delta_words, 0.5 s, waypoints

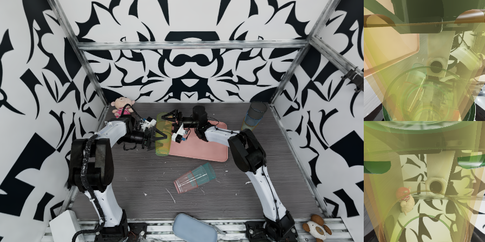R -85 646 506, -100 2 0, -2 -100 -4, 79. L -90 649 399, 95 30 2, 30 -95 -7, 80. Camera 802, 0 78 62, 100 0 0

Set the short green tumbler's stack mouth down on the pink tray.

R down 3 tipnear 1 close 41 L left 8 up 2 tipaway 0 open 10
